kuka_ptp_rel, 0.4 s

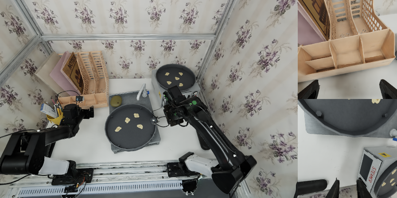R joints 25 65 73 -76 4 -81, 209 -210 233, 39 11 -91, 87 27 41, 24. L joints -3 83 27 29 -3 5, 385 292 106, 89 1 -45, -4 -99 -10, 88. Camera -151 -71 844, 62 -6 -78, -7 -100 2

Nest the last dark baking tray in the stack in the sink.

R: PTP_REL {A1 -10.10, A2 5.43, A3 3.71, A4 2.14, A5 -2.65, A6 -6.47}
R: GRIP(24.5)
